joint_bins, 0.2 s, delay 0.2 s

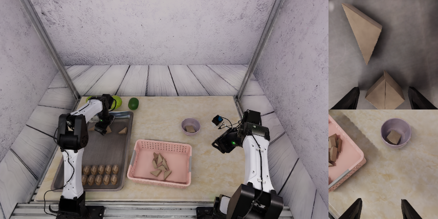R joints -19 70 64 -65 -29 -54, 266 -312 190, 43 37 -82, 64 -77 -1, 54. L joints -5 134 109 -65 -9 -79, 455 296 21, 4 16 -99, 96 -28 -1, 68. Camera -166 -79 887, 67 2 -74, 1 -100 -2

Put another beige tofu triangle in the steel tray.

128 128 128 128 128 128 164 128 126 135 119 128 128 203
